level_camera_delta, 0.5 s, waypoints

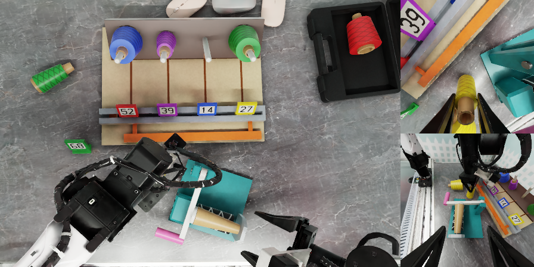R 117 531 -127, -80 51 33, 31 -12 94, 70. L -79 643 -21, 19 96 19, 71 0 -70, 35. Camera 719, 3 99 10, 100 -3 0

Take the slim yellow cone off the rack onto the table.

R503501503500500500500 L500499498499500500465
